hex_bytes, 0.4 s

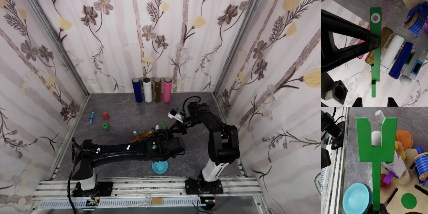R 62 703 406, -85 50 -17, 8 44 89, 5. L 23 645 377, 8 43 90, -85 50 -17, 27. Camera 877, 0 77 64, 100 0 0

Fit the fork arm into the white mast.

800800800800800800FFF7F98098CD7FE80D7F4B98
